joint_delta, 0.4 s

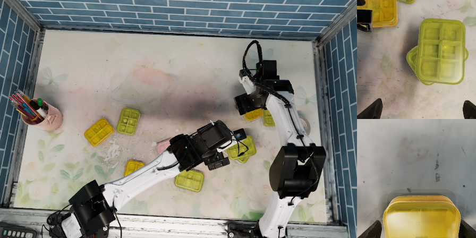R joints 2 130 103 -56 -3 -22, 466 -278 21, 12 7 -99, 40 -92 -1, 82. L joints -55 124 104 -37 8 11, 290 -159 106, 20 -51 -84, -93 -36 0, 88. Camera 174 -27 948, 23 1 -97, 5 -100 0

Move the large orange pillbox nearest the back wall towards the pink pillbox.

R499510493524499499499 L542390392491492527501
